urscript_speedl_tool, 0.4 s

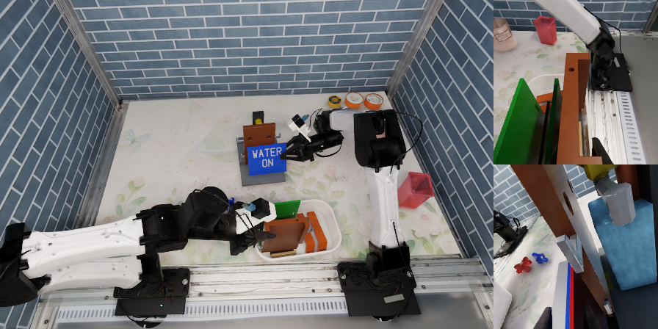R 104 757 565, -96 19 -23, -12 44 89, 25. L 38 627 246, 89 45 10, 11 0 -99, 24. Camera 836, -2 82 57, 100 2 0

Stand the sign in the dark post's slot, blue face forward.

speedl(in_tool([-0.001, 0.001, -0.001, 0.00, -0.01, 0.00]), a=5) # right
rq_move(184) # right
speedl(in_tool([0.002, 0.000, 0.000, 0.00, 0.00, 0.00]), a=5) # left
rq_move(255) # left
